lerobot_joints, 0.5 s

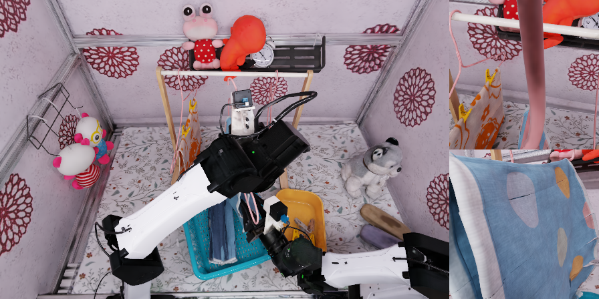R joints 74 78 23 66 45 0, 206 -6 268, 87 48 16, 50 -86 -13, 37. L joints -65 107 136 -75 -69 -45, 296 31 462, 96 17 -24, 17 -98 1, 5. Camera -130 61 886, 64 -1 -77, -2 -100 -1
{"right_j1.pos": 73.5, "right_j2.pos": 77.8, "right_j3.pos": 23.3, "right_j4.pos": 65.9, "right_j5.pos": 44.8, "right_j6.pos": 0.1, "right_grip.pos": 39, "left_j1.pos": -64.7, "left_j2.pos": 107.0, "left_j3.pos": 135.6, "left_j4.pos": -75.4, "left_j5.pos": -68.6, "left_j6.pos": -45.3, "left_grip.pos": 5}

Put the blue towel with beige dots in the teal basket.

{"right_j1.pos": 75.1, "right_j2.pos": 86.6, "right_j3.pos": 28.1, "right_j4.pos": 70.2, "right_j5.pos": 54.7, "right_j6.pos": 3.3, "right_grip.pos": 25, "left_j1.pos": -64.7, "left_j2.pos": 107.0, "left_j3.pos": 135.6, "left_j4.pos": -75.4, "left_j5.pos": -68.6, "left_j6.pos": -45.3, "left_grip.pos": 0}
